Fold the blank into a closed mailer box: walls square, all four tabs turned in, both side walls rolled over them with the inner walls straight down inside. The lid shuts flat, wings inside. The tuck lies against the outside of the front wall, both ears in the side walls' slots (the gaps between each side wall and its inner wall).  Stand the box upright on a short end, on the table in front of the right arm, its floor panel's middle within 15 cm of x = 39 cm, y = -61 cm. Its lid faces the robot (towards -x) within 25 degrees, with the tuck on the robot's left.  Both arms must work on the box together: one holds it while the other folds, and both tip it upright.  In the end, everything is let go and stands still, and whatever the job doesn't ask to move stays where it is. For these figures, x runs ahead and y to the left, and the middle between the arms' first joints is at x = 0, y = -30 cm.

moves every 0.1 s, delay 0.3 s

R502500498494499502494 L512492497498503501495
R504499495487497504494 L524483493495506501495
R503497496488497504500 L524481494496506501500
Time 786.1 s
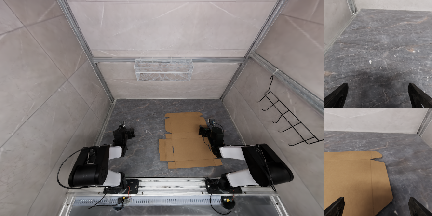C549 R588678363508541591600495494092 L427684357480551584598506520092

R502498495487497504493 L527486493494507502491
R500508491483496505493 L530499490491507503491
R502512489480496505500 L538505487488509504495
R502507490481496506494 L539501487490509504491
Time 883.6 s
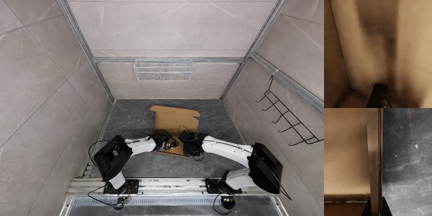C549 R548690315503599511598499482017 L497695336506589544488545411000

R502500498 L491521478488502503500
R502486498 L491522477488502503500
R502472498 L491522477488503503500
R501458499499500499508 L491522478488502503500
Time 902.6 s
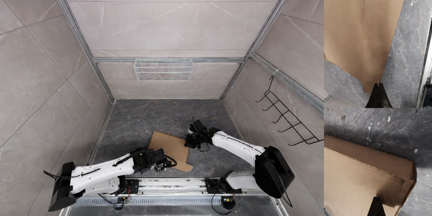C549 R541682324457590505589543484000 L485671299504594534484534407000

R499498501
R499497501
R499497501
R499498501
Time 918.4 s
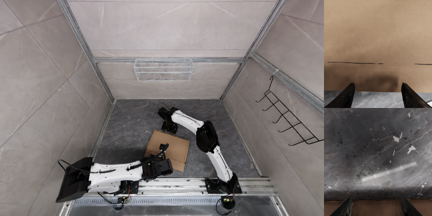C549 R515691354502600499594498465069 L497682301517585550594502466070

R500502489494500501500 L498512505
R500502489495500501500 L497514506
R500502490496500501500 L496515506
R500502490496500501500 L497513505
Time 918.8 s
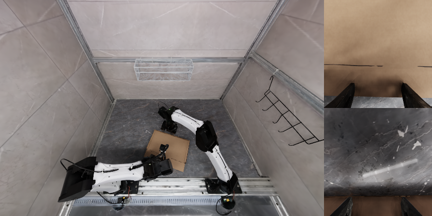C549 R514691353499600495594499466069 L498685302517585551594502465070

R500502490496500500500 L496511503
R500501490496500501500 L496508502
R500500492497500501500 L495508500
R501500493 L494508500
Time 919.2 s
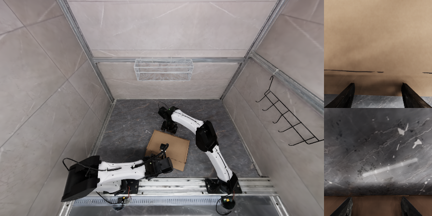C549 R514691353499600494594499466069 L498687303517585551594502466070

R499497497 L494508500
R499495499 L493508500
R499494500 L494506500
R499494501 L496504500
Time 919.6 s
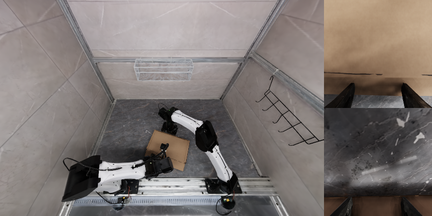C549 R515692351499600491594497466069 L498687304518584551594501465070

R499495501
R499495501
R499495501
R500496501
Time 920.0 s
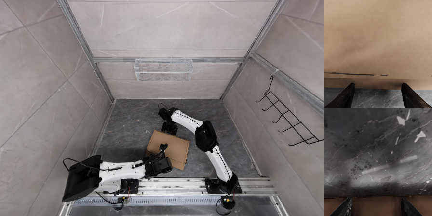C549 R515693351499600490594498466069 L497689304516585550594502466070

R500498501
hold
hold
hold
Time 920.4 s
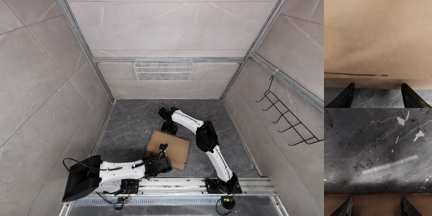C549 R514691351498600491594499466069 L497689304517585550594502466070

R500500499 L502501506
R499500497 L504502511
R500500497 L505502512
R499499495 L507499510
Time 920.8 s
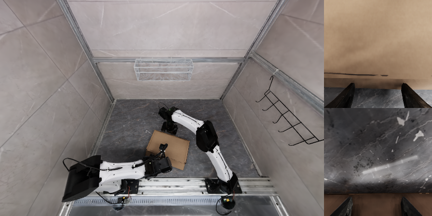C549 R514691351498600491594499466069 L497689304516585550594502466070

R498499493 L510495510
R497499492 L511493510
R495500491 L512492511501501497500
R494500492 L513491510501501497500
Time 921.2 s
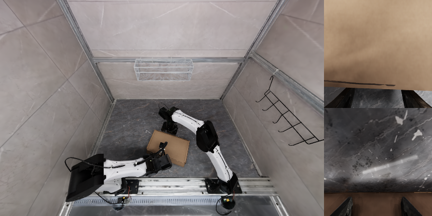C549 R515691350498600491594499466069 L496691307514586549594503467070

R493500492 L513490511501501496500
R493501490 L514489513502500496500
R493501489 L514488513503500496500
R493501489 L514487512503500496500
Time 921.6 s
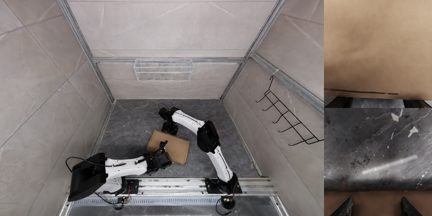C549 R515690350499600491594498465069 L496692308514587548594504466070

R492502488 L513487511504499495500
R492502488 L513487511504499495500
R492502488 L513487510504499495500
R492502488 L513487510504499495500
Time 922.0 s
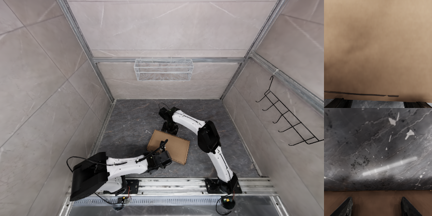C549 R515690350499600494593499464069 L496692309514588546593504465070

R492502488497499500500 L513487510505499495500
R493502489497499501500 L513487510505499495500
R493502489496499501500 L513488510505499494500
R493502489496499501500 L514488510505499494500
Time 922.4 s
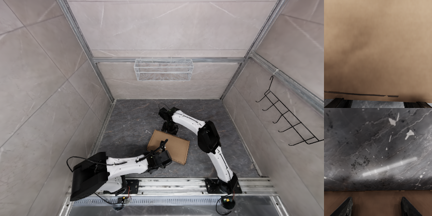C549 R515690350500600495593498464069 L496692309513588545593504464070

R493502489496499501500 L514488510505499494500
R494502489496499501500 L514488510505499494500
R494502489496499501500 L514488510505499494500
R494502489496499501500 L514488510505499494500
R508502493494505502500 L521487520505505494500
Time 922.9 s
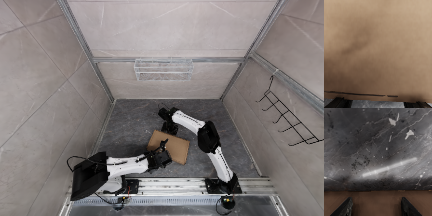C549 R515690350500600495593498464069 L496692309512589545593505464070

R522501497493512503500 L529486530505512493500
R524501497492513503500 L532486531505513493500
R530500498489516505500 L537483535507516492500
R532499498487517506500 L539480535507518491500
R525499496487514507500 L536480531506515491500
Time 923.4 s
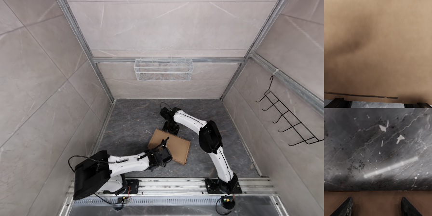C549 R519689352499600496591499459069 L497692311514590542591505459070

R527496498487515508500 L539477533507517490500
R529494497486517509500 L541476533506519490500
R522495494487515508500 L538478528505516490500
R526492495488516509500 L542475530506518489500
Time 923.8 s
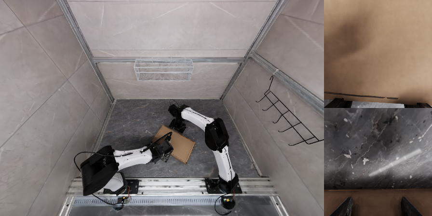C549 R530689355495599491584499445069 L503691318519590539584506446070

R527490496488517511500 L544473530506520490500
R520491494489515511500 L540475526505516490500
R522485496493516514500 L544468527508517493500
R523480494496516517500 L545464525511519496500
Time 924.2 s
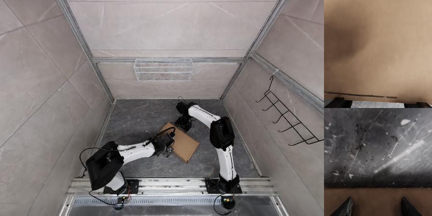C549 R540687357488598486574499433069 L508689325525590535574505433070

R527473496500517521500 L549459528513521498500
R528469500503518523500 L552454531516522498500
R525469502506516524500 L551454529519521499500
R521471502509514524500 L549456527520521500500
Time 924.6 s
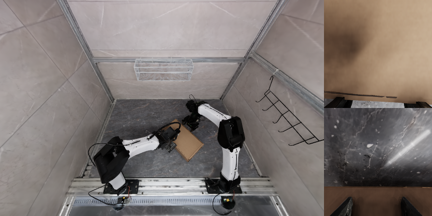C549 R552683358478597488562504422069 L515684332527590533562509422070

R519474502511513523500 L549459523521520500500
R518474503513512521500 L550460521521520500500
R518473504516511519500 L550460519523520499500
R517472505518510517500 L551460518523519499500
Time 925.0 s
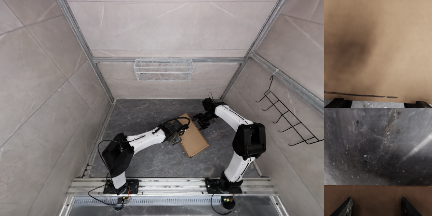C549 R566673358462592504544522413069 L525675342528588539544525414070

R517472505520509516500 L551462515524519498500
R517471508522509514500 L552462514525519497500
R516472509524507513500 L553464512526519497500
R517472510525506512500 L554464510526518496500
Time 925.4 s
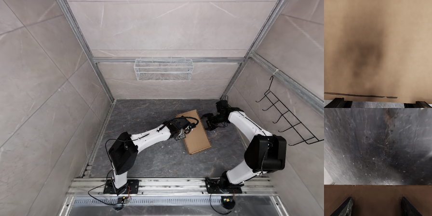C549 R576666358455585526527541413069 L533666348528582550526544414070

R518472511527505511500 L555464508527518495500
R518471513528504509500 L555464506527518495500
R517471515530501508500 L555465502528516495500
R518470517532499507500 L556466500528514495500
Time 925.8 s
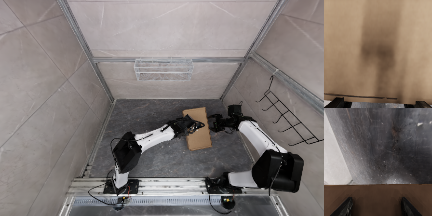C549 R584660357454575548512559420069 L540660354530571563511563423071

R518470518533496506500 L556469496528512495500
R517470517534494505500 L555471493528511494500
R508471515528493503500 L547476490521511493500
R506471513528492502500 L545478488520511494500
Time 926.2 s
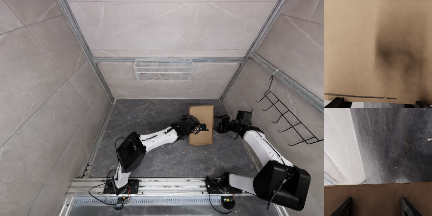C549 R592656358456559567502576435069 L548654359533555576501581441071

R504472511527491502500 L543482487518511494500
R505475508526491502500 L543486484517511494500
R504478507525491501500 L542490481517511495500
R502480507525491500500 L540492480516512495500
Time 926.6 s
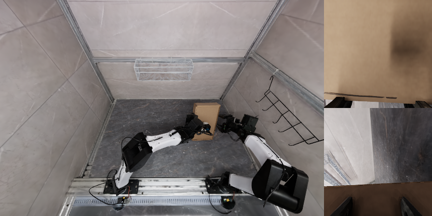C549 R598653361456543579499587451069 L554650362533538586498592460071

R501482506524491500500 L539495478515513496500
R499484505522491500500 L538498477513513496500
R497484501526491499500 L535499473517514497500
R494484498530491499500 L532502470520514498500
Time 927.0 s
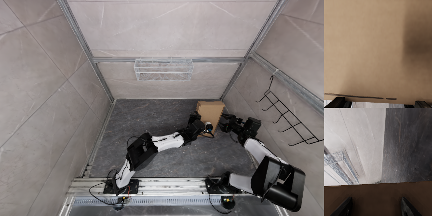C549 R602651363456529585497594467069 L559647364532524592496597476071

R492484496526491498500 L531503469516514497500
R492479497521491497500 L530500471511514496500
R492471498517491495500 L529495472506514495500
R491475497514490495500 L529498471503515496500
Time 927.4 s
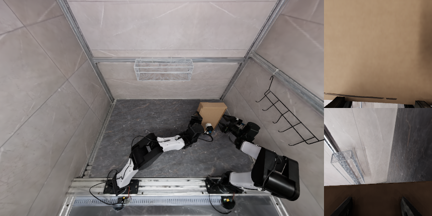C549 R604653364456515589494598481069 L560648365532511594493599491071

R491483496510491496500 L529505471500515497500
R491486496508491496500 L529507471499515498500
R491488497507491497500 L529508471499515498500
R491489496507491497500 L529509471499515498500
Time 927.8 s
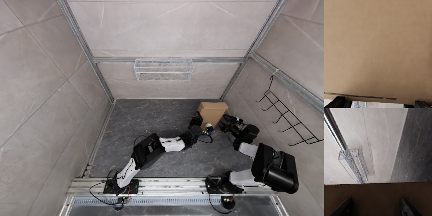C549 R604650364456506590495599491069 L561646365531503595494600499071

R491489496507491497500 L529509471499515498500
R491489496507491497500 L529509471499515498500
R491490497507491497500 L529510471498515498500
R491490497506491497500 L529510471498515498500
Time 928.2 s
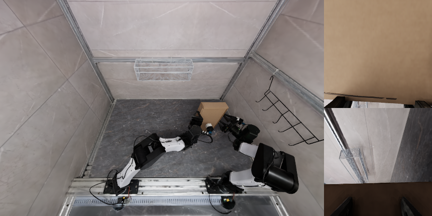C549 R604650364456506590496600492069 L561645365531502595495600500071

R491491496506491497500 L529511471498515498500
R491491497506491497500 L529511471498515498500
R491496497506491497500 L529516471498515498500
R492502497506491497500 L528522472498515498500
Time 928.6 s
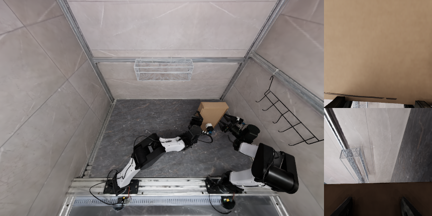C549 R604649364456505590496600492069 L561645364531502595495600500071

R492506497506491497500 L528526472498515498500
R493508496506492497500 L528528472498515498500
R493506496506493497500 L528526472498515498500
R493500496507493496500 L528520472498515498500
R493498496507493496500 L528519472498515498500
R494499496507493496500 L528520472498515498500
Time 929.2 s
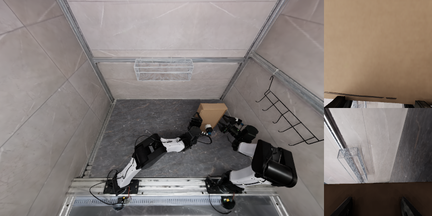C549 R604653365455505589495600492069 L560649364531502595495600500071

R494503496506493497500 L528523472498515498500
R494504496505493497500 L528524473498515499500
R494501496505493497500 L528521472498515499500
R494500496505494498500 L528520472498516499500
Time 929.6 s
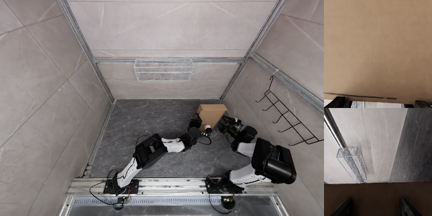C549 R604655365454505589496600493069 L560650364531501595495600500071

R494500496504494498500 L528519472498516500500
R494500496504494498500 L529519472497516500500
R495500496503494498500 L529519473497516500500
R495500496503494498500 L529519473497516500500
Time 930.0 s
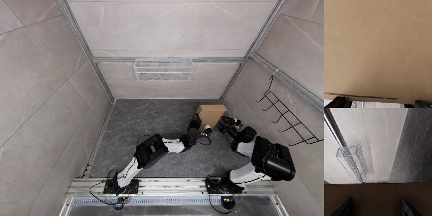C549 R604655365454504589497600494069 L560651364531500595496600501071

R495500496503495498500 L528518474497515500500
R493499496502495499500 L526516478497514501500
R491499497502494499500 L524514482498514502500
R490499497502494499500 L523514482498514502500
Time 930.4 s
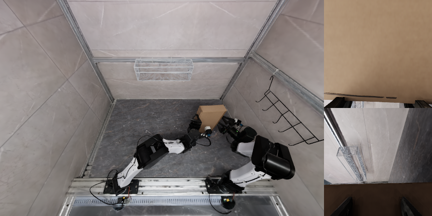C549 R604656364454503589497600495069 L561652363532500595498600501071

R490499497502494499500 L523514482498514502500
R490499496502494499500 L524514483498514502500
R490499496502494499500 L524513483498513502500
R490499496502494499500 L524513483497513502500
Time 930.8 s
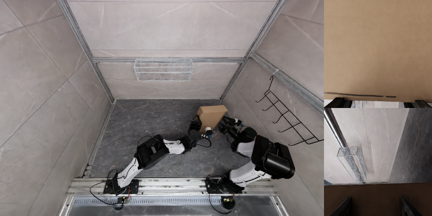C549 R605656365454503589497600496069 L561653362533500595498600501071

R493499497502494499500 L519511487497513502500
R495499498501494499500 L514509489497513502500
R497499499501494499500 L510507492497513502500
R500499500501494499500 L506504495498513502500
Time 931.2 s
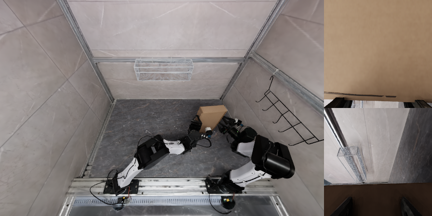C549 R605656365454502589498600496069 L561653362533499595498600501071

R502500501501495499500 L502497499498512502500
R505500502501496499500 L497491502499511502500
R515497503 L489487499499509502500
R526494504 L482487495500507502500
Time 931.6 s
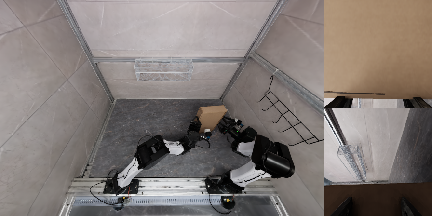C549 R605656364452502588498600497069 L561656361536501593498600499071

R534492506 L477486494500504501500
R539491507502505499500 L475483497
R537492508501506499500 L476479499502500497500
R529495507501506499500 L481477503503499496500
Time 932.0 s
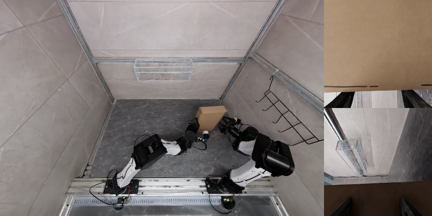C549 R605655364445502583498600496069 L559658359544505590495600497071

R527495507501507499500 L481478505503498496500
R527495507501507498500 L481479506503497497500
R529495508501508498500 L479480506502497497500
R530494509502508498500 L479479506502497497500
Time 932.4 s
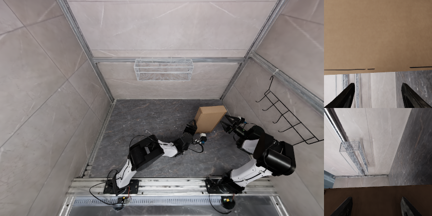C549 R611654364443501582497600496069 L556658355547506588494600497071

R530495508502509498500 L480478506502497497500
R529496508502509498500 L480479507502497497500
R528495508502509498500 L481480507502497497500
R526495508502508497500 L483481508502497497500
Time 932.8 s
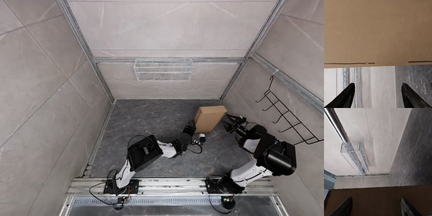C549 R613653364442502581496600495069 L553658354547506588494600497071

R523496508502508498500 L485482508502497498500
R522497507502509498500 L486482509502497497500
R521497507502509497500 L486482509502497498500
R521496507503509497500 L486482509502497498500
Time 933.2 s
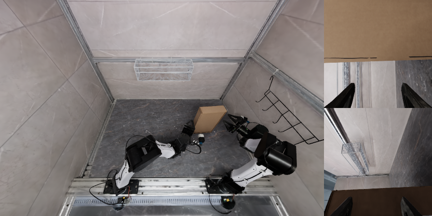C549 R615653365442502581496600495069 L552657354547505588494600497071

R521496507503509497500 L486482509502497498500
R519496506503508497500 L489484508502497498500
R513496505503506497500 L494491504
R507497503502504497500 L498499501
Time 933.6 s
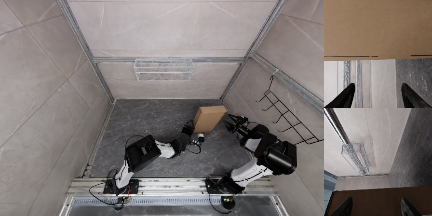C549 R616653365443502582496600495069 L551656355546505589495600497071

R503498502502502498500 L499503500
R501499501 L499503500
L500503500
hold
